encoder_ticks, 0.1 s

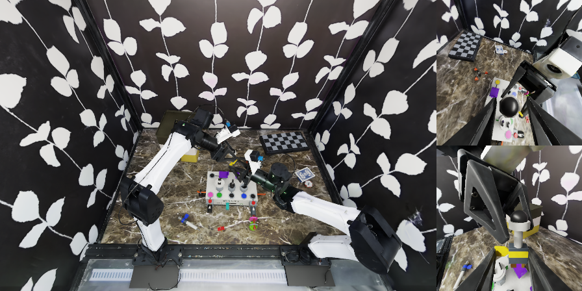R joints 40 75 35 38 -18 4, 292 -7 267, 55 83 -2, 83 -55 -8, 48. L joints -28 103 107 -63 47 30, 311 4 307, -3 -82 -57, -95 -17 28, 50. Camera -118 68 886, 63 -1 -77, 0 -100 1
2498,2900,2449,2483,1838,2088,48,1729,3214,3268,1329,2582,2390,50

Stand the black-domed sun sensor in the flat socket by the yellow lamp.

2498,2900,2449,2483,1838,2088,43,1731,3212,3270,1342,2580,2387,18
